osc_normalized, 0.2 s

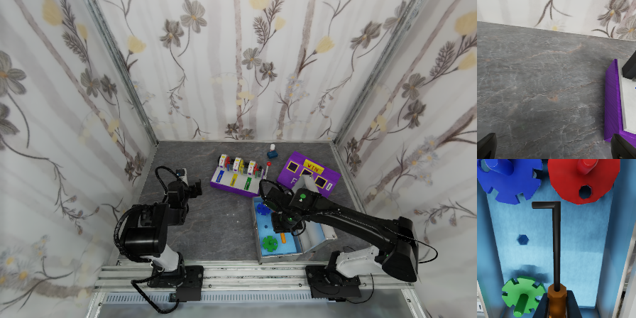R 144 -102 152, 9 4 -100, 7 -100 -4, 15. L 389 301 93, 91 -6 -41, -1 -99 11, 96. Camera -127 73 901, 63 -1 -77, -1 -100 1

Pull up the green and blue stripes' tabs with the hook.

[0.025, 0.044, 0.073, 0.075, 0.051, -0.076, 1.00, -0.050, -0.031, 0.029, -0.025, 0.005, 0.002, -1.00]
